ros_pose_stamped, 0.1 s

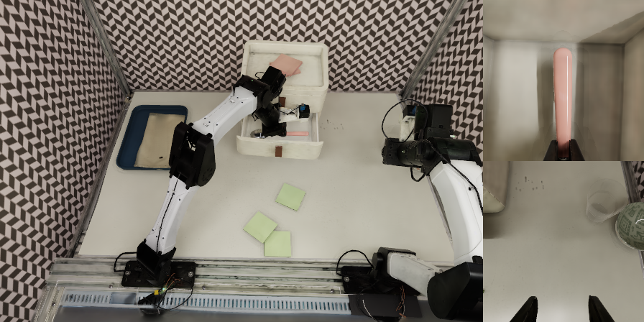R 280 -331 211, 59 -7 -80, -11 -99 0, 44. L 422 -49 123, 12 -47 -87, -99 -3 -12, 10. Camera -198 47 859, 57 4 -82, 3 -100 -2
right_pose: {position: {x: 0.2804, y: -0.3315, z: 0.2111}, orientation: {x: 0.949, y: -0.051, z: 0.312, w: 0.018}}
right_gripper: {position: 0.0442}
left_pose: {position: {x: 0.4224, y: -0.0490, z: 0.1231}, orientation: {x: 0.684, y: -0.685, z: 0.216, w: 0.128}}
left_gripper: {position: 0.0101}

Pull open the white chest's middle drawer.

right_pose: {position: {x: 0.2806, y: -0.3315, z: 0.2111}, orientation: {x: 0.948, y: -0.052, z: 0.312, w: 0.018}}
right_gripper: {position: 0.0446}
left_pose: {position: {x: 0.4285, y: -0.0437, z: 0.1077}, orientation: {x: 0.689, y: -0.684, z: 0.211, w: 0.116}}
left_gripper: {position: 0.0000}
